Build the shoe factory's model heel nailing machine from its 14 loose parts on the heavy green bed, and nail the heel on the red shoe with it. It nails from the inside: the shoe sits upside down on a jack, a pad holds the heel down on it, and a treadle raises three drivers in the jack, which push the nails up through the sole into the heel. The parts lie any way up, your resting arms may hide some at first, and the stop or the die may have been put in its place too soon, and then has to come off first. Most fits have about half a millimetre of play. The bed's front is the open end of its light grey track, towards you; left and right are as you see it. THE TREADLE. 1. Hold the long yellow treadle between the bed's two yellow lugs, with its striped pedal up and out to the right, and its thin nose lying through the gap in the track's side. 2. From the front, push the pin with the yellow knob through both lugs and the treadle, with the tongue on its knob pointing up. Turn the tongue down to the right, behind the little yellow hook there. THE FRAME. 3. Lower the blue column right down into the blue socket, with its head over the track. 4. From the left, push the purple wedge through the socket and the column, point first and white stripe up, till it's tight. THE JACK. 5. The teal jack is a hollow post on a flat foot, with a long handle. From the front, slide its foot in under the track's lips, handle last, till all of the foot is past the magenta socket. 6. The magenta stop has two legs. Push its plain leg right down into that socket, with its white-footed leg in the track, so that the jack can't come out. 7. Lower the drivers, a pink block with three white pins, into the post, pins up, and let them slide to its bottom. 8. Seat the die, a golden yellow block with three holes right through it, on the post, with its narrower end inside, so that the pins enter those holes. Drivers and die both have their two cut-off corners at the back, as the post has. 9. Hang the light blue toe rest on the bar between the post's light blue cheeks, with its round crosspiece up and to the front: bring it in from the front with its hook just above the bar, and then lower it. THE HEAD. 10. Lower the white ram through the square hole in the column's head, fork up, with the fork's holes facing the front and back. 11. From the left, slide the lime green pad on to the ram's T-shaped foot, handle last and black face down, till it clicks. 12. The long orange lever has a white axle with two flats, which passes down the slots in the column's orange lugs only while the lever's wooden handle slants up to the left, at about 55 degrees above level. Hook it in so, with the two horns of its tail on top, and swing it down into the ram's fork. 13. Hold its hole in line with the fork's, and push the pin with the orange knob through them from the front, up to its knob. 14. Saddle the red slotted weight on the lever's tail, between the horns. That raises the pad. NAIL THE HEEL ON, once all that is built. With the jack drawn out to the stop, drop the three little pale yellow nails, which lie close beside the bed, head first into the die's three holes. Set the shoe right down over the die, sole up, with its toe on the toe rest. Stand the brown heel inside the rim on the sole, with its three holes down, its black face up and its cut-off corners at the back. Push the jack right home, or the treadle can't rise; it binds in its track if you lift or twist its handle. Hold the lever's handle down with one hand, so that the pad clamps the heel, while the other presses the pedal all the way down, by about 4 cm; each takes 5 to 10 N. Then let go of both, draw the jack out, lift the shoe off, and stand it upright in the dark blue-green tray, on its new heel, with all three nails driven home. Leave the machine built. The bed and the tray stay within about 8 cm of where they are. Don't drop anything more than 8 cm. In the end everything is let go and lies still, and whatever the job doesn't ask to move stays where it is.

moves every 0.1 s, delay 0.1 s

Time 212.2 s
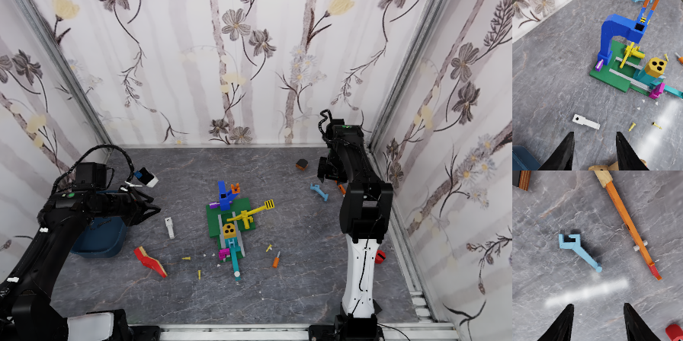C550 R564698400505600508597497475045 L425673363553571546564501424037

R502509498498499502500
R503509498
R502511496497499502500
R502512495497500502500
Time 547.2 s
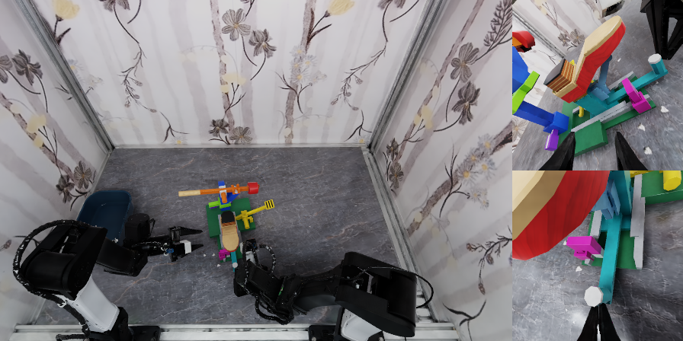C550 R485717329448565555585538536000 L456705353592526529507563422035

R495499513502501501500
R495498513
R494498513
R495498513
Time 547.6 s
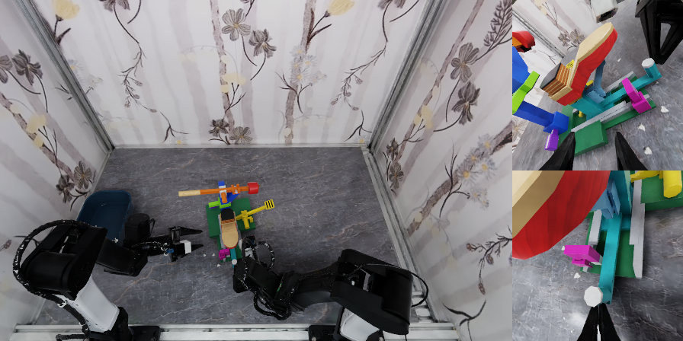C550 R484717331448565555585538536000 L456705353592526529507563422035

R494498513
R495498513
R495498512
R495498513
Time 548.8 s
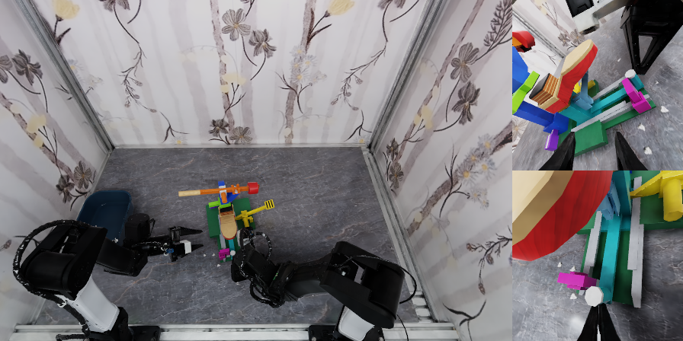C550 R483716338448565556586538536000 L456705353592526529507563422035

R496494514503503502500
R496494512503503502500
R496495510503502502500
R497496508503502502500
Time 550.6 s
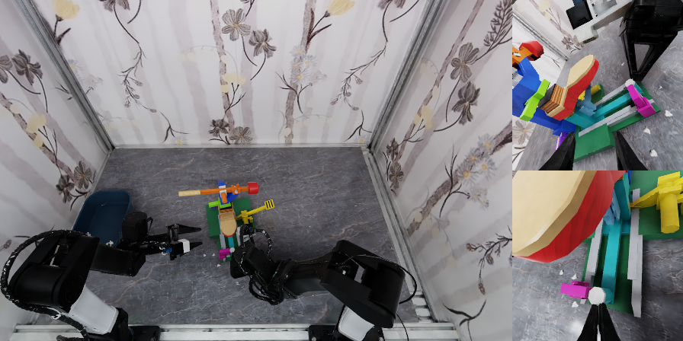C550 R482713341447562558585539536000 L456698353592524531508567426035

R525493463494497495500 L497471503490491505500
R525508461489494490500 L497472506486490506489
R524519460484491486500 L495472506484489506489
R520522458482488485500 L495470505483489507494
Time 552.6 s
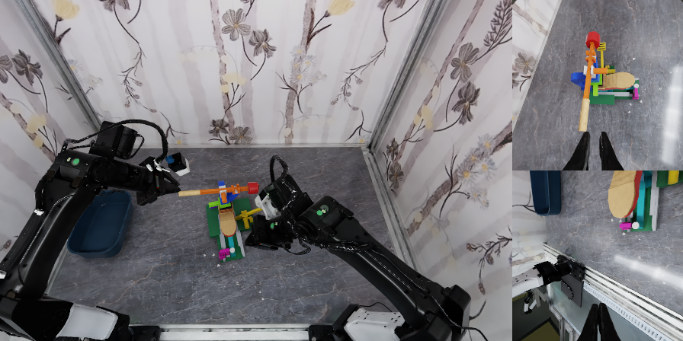C550 R496662327435576507576564510000 L449646361554577533525522406008

R525478483473509501500 L502527529490495509500
R525477485472510502500 L503526527493497507500
R522481484474510502500 L503523522496498505500
R521481487474511502500 L502523516499499504500
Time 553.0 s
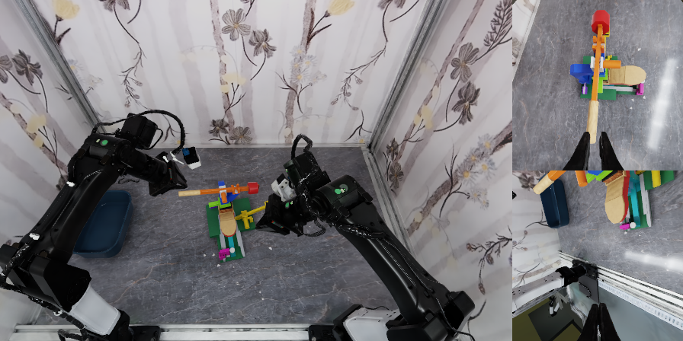C550 R503651332432573507573568492000 L450655369547585525527513405008

R521481489473512503500 L501524511
R518485488475510503500 L501523507
R516487493478510504500 L500514505
R513488497480510505500 L500500506504499501500
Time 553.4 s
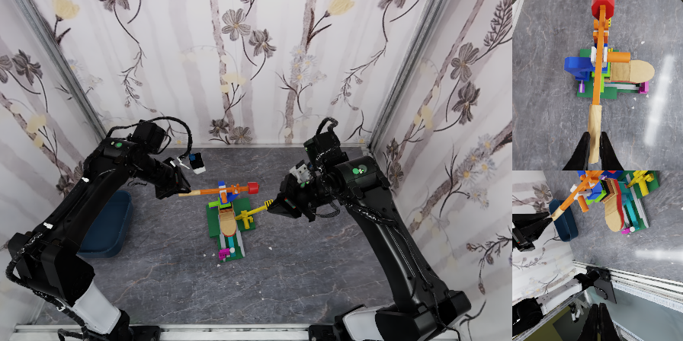C550 R509642339431571511567569475000 L451664371545586522527510404008

R512485504482511506500 L500495505504499500500
R512488510483513507500 L499496502503499501500
R511491512483513507500 L499496501
R511493514483513507500 L499497501
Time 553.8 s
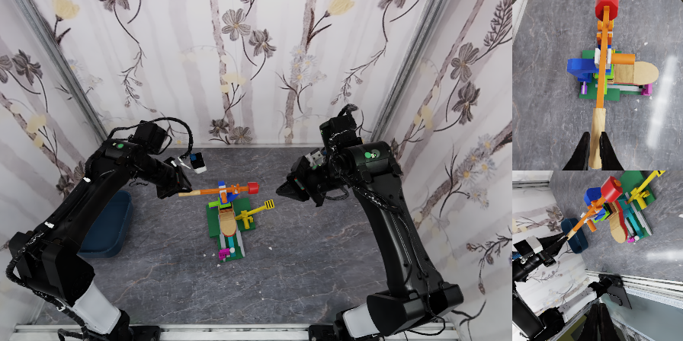C550 R514636348430569520559571462000 L451664372546586523527511404008

R505497505484508506500 L499497500
R505503506482509505500 L499498500
R505508510480510505500
R508509515480512505500
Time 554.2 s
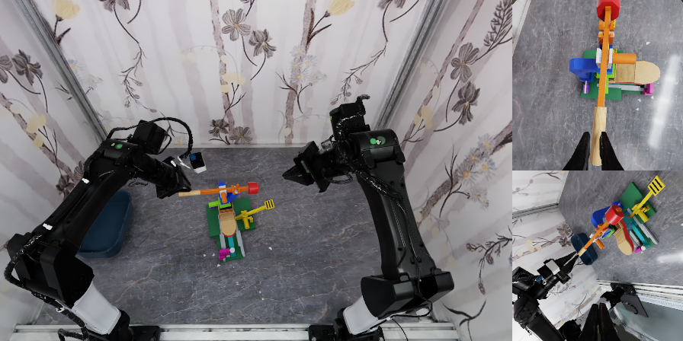C550 R518633358431568527551571452000 L451663372545586525528513405008

R507517518477513504500
R505524517475514503500
R503525512476512502500
R501532510475512500500
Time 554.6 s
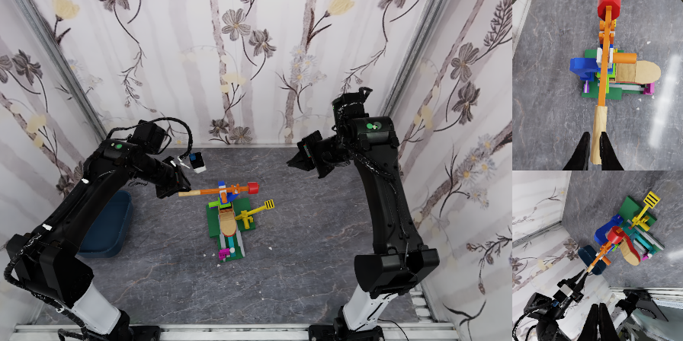C550 R521636370434569529542566437000 L451663372544586525528514405008

R500536510474512499500
R498534506476510499500
R495540503474509497500
R493543500474509496500
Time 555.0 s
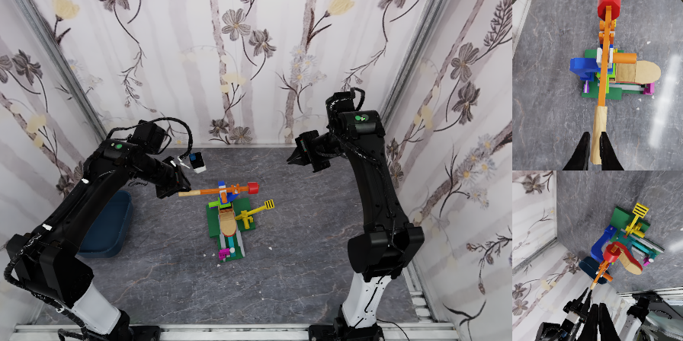C550 R522644379438575525534554423000 L451663372544586525528514405008

R491540496475508496500
R488544491474507495500
R487546489474507494500
R487544487474507494500
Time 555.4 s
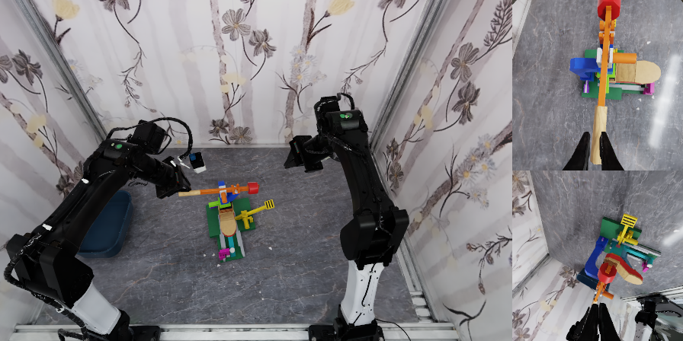C550 R521656384444581518530540413000 L451663372544586525528514405008

R486547485475506493500
R486548483475506491500
R486547480476505491500
R485550481477505491500
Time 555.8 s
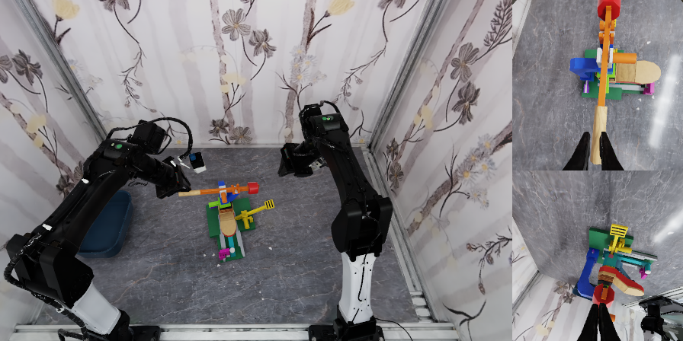C550 R517668386451587509527525407000 L451663372544586525528514405008

R485551483480505490500
R485553484481505490500
R490542481483504492500
R492541480484504492500
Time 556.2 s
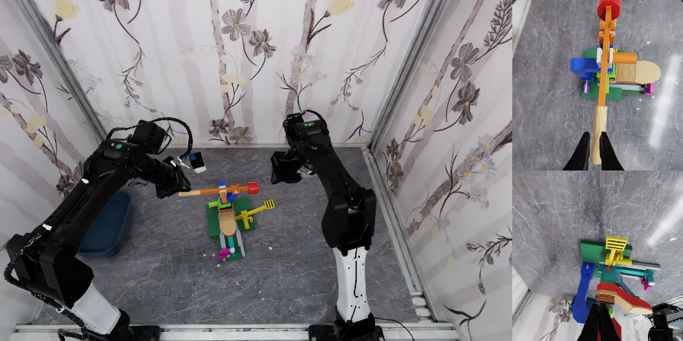C550 R511681388459591503525515404000 L451663372544586525528514405008

R494539479485503493500
R494539478486503493500
R493539477485502493500
R496535476486502494500
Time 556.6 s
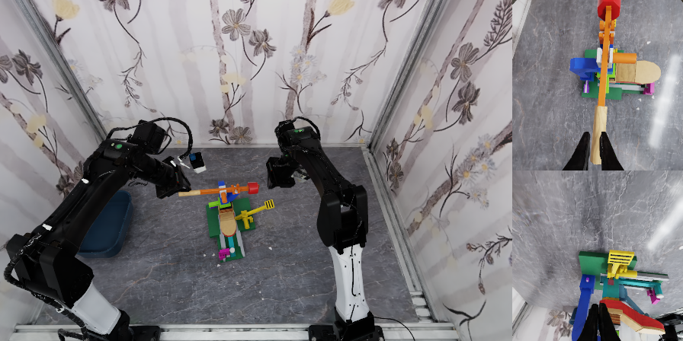C550 R509689390463593503523512404000 L451663372544586525528514405008

R498530476487501496500
R500527474487501497500
R501523473487500497500
R500521473487500497500
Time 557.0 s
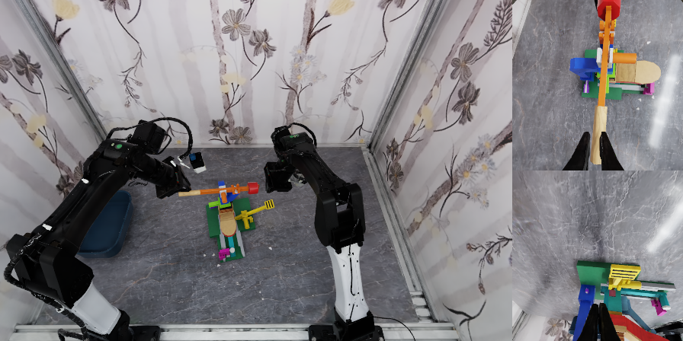C550 R508695390465594503522511403000 L451663372544586525528514405008

R500521472487500497500
R500522471486500498500
R500521470486500498500
R500517471486500498500
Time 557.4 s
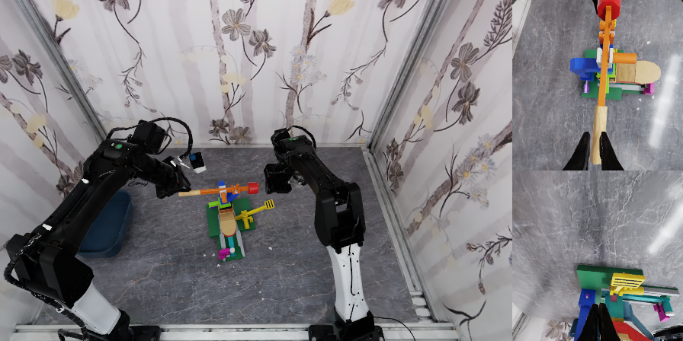C550 R508698391465594504522512403000 L451663372544586525528514405008

R501515471486500497500
R501513470486500497500
R501513470486500497500
R501513470486500497500
R500513469486500498500
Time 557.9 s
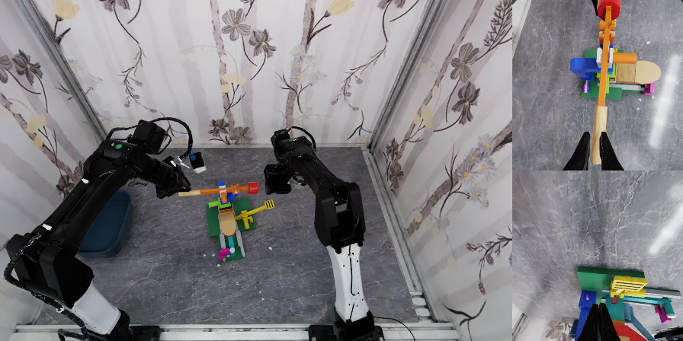C550 R508699391465594504522512403000 L451663372544586525528514405008

R501512471486500498500
R502508475488500498500
R502503482491500499500
R502502488494500499500
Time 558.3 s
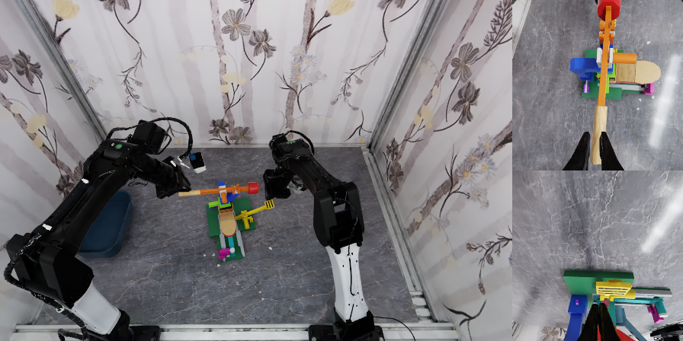C550 R508701387467594497522505403000 L451663372544586525528514405008

R501501491496500500500
R500501495
R500501498
hold
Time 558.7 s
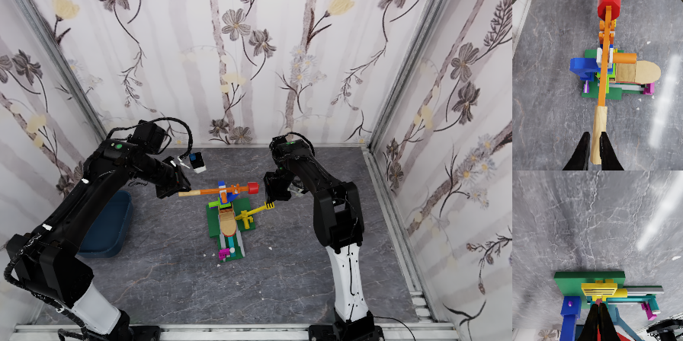C550 R508702384467594493522500402000 L451663372544586525528514405007

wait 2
L501502500
L501504500
L501506499
L501506499
L501504500
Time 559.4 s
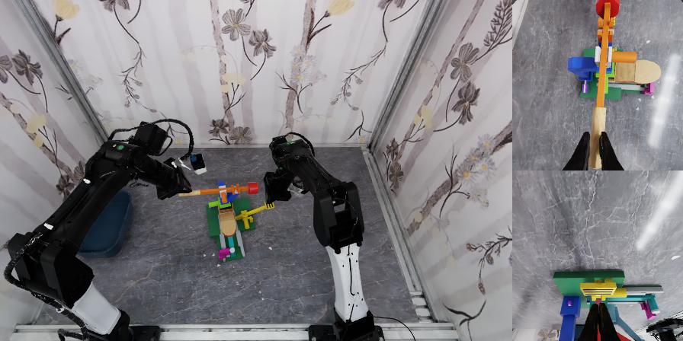C550 R508702384467594493522500402000 L451665372544586524527513405007

L501502501
L501501501
L500501500
L500501500
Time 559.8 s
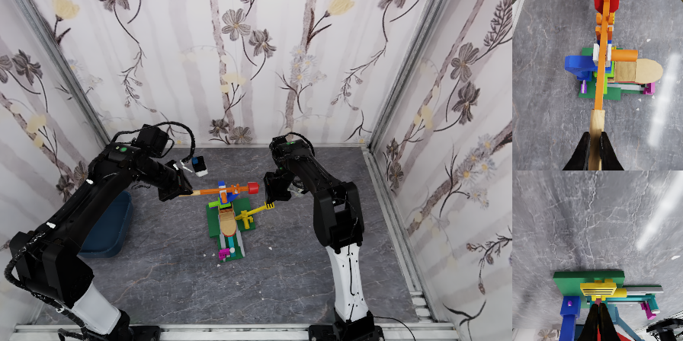C550 R508702384467594493522500402000 L451667372544586524527512405007

L499502500
L498504500
L498507500
L498509500
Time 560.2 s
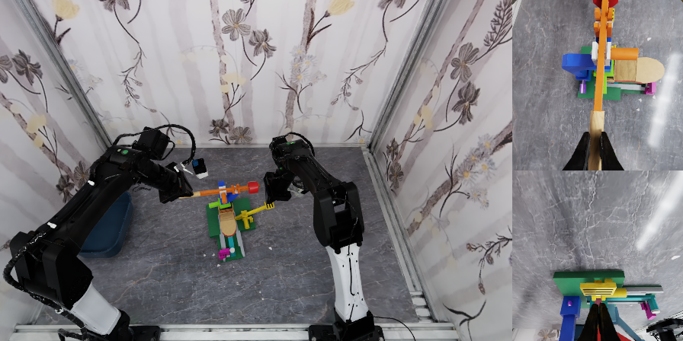C550 R508702384467594493522500402000 L451670372544586524527512405007

L497511501
L497510501
L498509502
R500502500 L498507502
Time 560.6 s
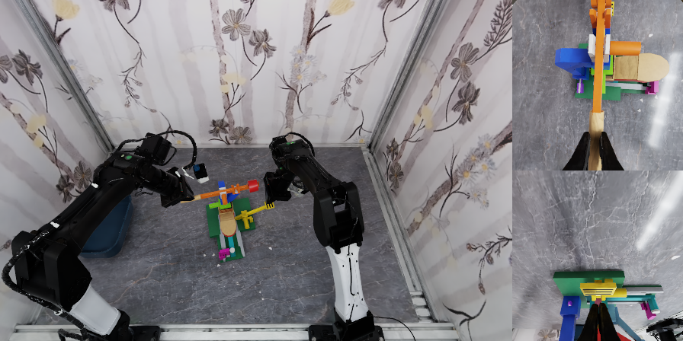C550 R508702384467594493522500402000 L451674372544587523527512404007

R499504500 L498507502
R498506500500499500500 L497510499500500500500
R498506501 L496512497497500501500
R497505501 L495513496496499502500
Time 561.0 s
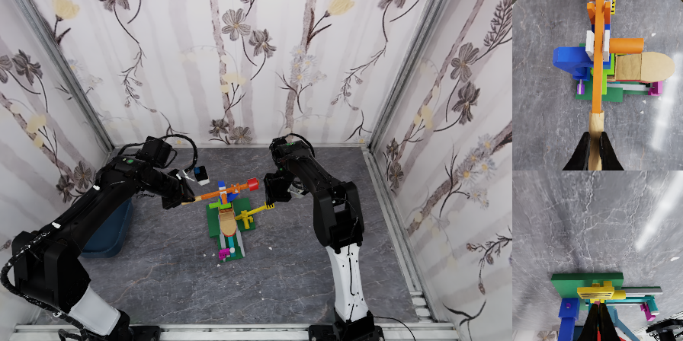C550 R508703384467594492522499402000 L451676372545586525527514405007

R498505500 L495513495495500502500
R498504500 L494515494495499503500
R498503501 L494518493494499504500
R498502501 L493520492492499504500
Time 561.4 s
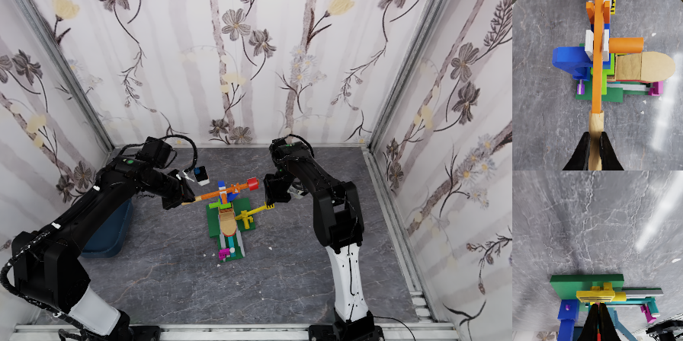C550 R508704383467594492522499402000 L451677372545586525527514405007

R498502501 L491523491491499505500
R498502501 L491523491491499505500
R499502500 L492523491491499505500
L492523491491499505500
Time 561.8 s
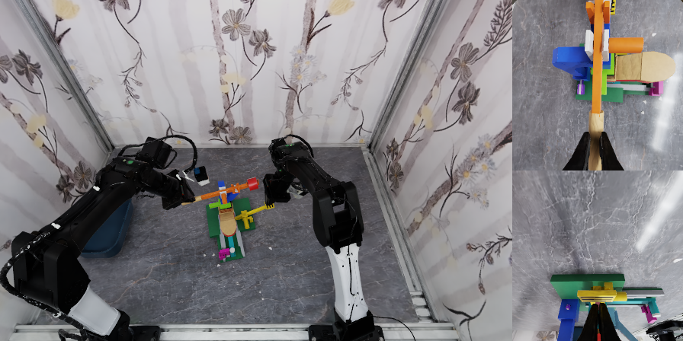C550 R508704383467594492522500403000 L451677372545586525527514405007

L491523491491499505500
L491523491491499505500
L491523491491499505500
L492523491491499505500
L492523491491499505500
L492523491491499505500
R500501501 L490526490490498506500
R500502501 L488529489488498507500
R500504502 L488529489488498507500
R501504502 L488529489488498507500
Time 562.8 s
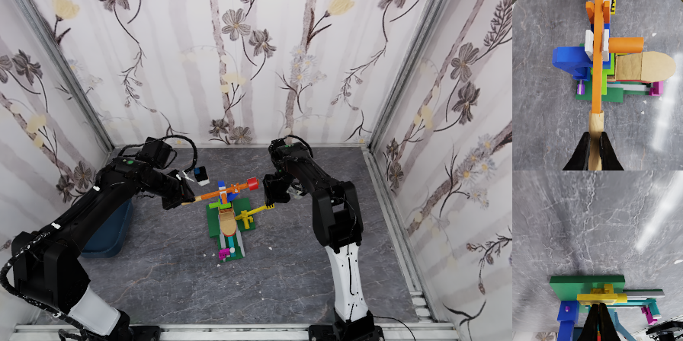C550 R508705384467594492523499403000 L451677372545586525527514405007

R502505502 L488529489488498507500
R503507501 L488529489488498507500
R505511501 L488529489488498507500
R506513502 L488529489488498507500
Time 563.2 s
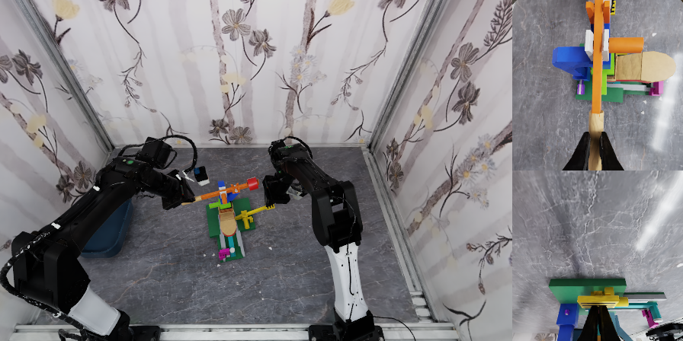C550 R508706384467594492523499403000 L451677372545586525527514405007

R506513502 L488529489488498507500
R505513502500500499500 L488529489488498507500
R506513502 L488529489488498507500
R507513501499501498500 L488529489488498507500
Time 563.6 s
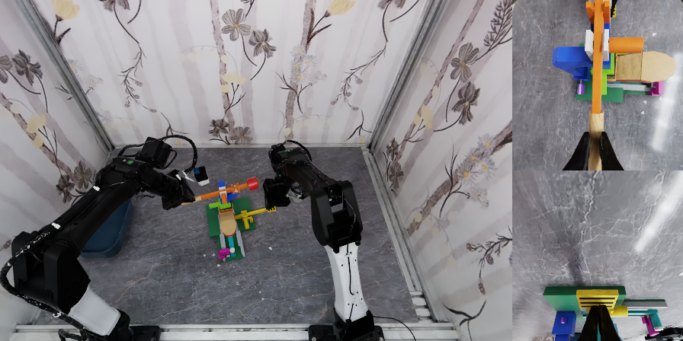C550 R508710383468594491524499403000 L451677372545586525527514405007

R508514501 L488529489488498507500
R508514501498501498500 L488529489488498507500
R509514500498501497500 L488529489488498507500
R509516499497501497500 L488529489488498507500
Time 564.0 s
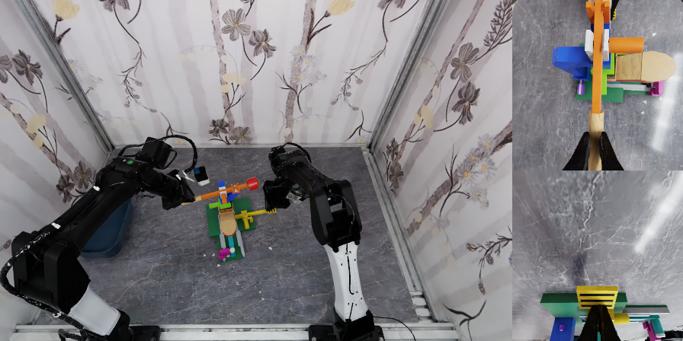C550 R508712383468594491524499403000 L451677372545586525527514405007

R510520498497501496500 L489529489488498506500
R511523496496501496500 L488529489488498506500
R511520496496501496500 L488529489488498507500
R510518497497501496500 L489529489488498507500
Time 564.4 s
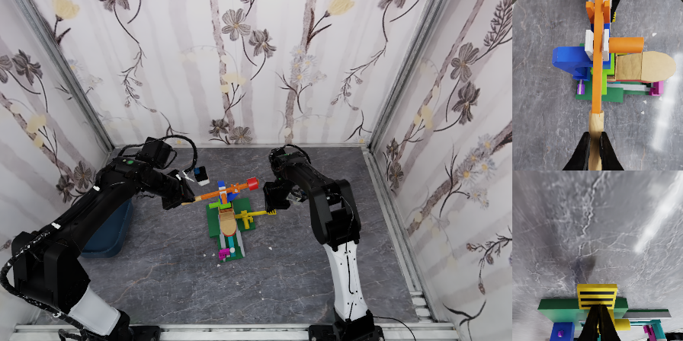C550 R508715383467594490525499403000 L451677372545586525527514405007

R511520496496501495500 L489529489488498507500
R511521495496502495500 L488528489488498507500
R512524494495502494500 L488529489488498507500
R513527493495502494500 L489528489488498507500
R514528492495501493500 L489529489488498507500
R514528492495501493500 L489529489488498507500
R514528493495501493500 L488529489488498507500
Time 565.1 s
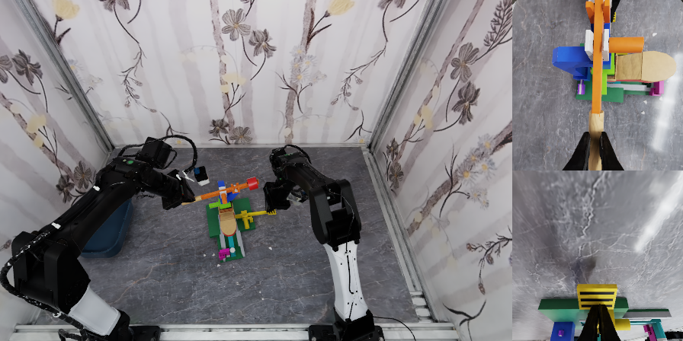C550 R508715383466594490525499403000 L451677372545586525527514405007

R515528493495502492500 L488529488488498507500
R515528493495502492500 L489529488488498507500
R514528493495502492500 L489529488488498507500
R515528493495502492500 L488529488488498507500
R515528493495502492500 L488529488488498507500
R515528493495502492500 L489529488488498507500
R515528492495502492500 L489529488488498507500
R515528493495502492500 L488529488488498507500
R515528493494502492500 L486535486486498508500
R515528493494502492500 L484540483483498509500
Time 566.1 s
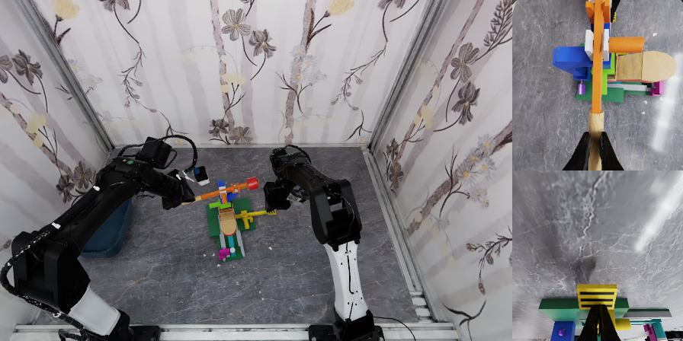C550 R508715383466593490525499403000 L451677372545586525527514405007

R515528492494502492500 L484541483483498510500
R517531491494501491500 L484540483483498509500
R518534490493501490500 L485540483484498509500
R520536490493501490500 L485539483484498509500
R521539489492501489500 L485540483484498510500
R522541487491501489500 L485539483484498510500
R522544486491501488500 L485539483484498510500
R523545486491501488500 L484539483484498510500
R523545486491501488500 L484539483484498510500
R523544486491501487500 L484539483484498510500
R523545486491501487500 L485539483484498510500
R523544486491501487500 L485539483484498510500
R523545486491501487500 L485539483484498510500
R523545486491501487500 L484539483484498510500
R523544486491501487500 L484539483484498510500
R523544486491501487500 L484539483484498510500
R523544486491501487500 L485539483484498510500
R523544486491501487500 L485539483484498510500
R517528490493501490500 L488524487488498507500
R511511493496500493500 L492509492492499505500
R506495498498500497500 L496495496496499502500
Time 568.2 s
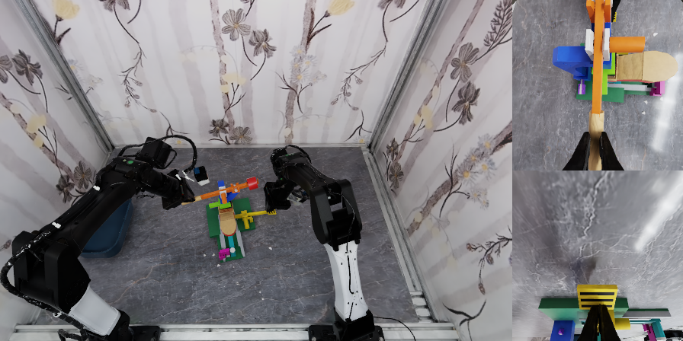C550 R508715383465593490525499403000 L451677372545586525527514405007

R501479503501500500500 L499481500500500500500
R502462504 L498467501
R501446503 L498455501
R520442496499501494500 L495454494494497497500
